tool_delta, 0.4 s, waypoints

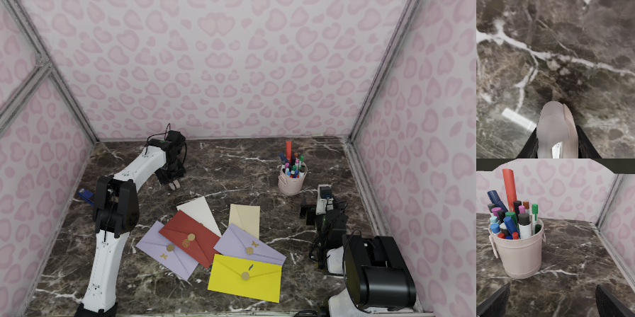R 266 802 478, 5 24 97, 100 -9 -3, 91. L -266 888 616, -15 97 21, 84 2 54, 34. Camera 917, 0 78 63, 100 0 0

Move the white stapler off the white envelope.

R500500500 L506500477500500500497
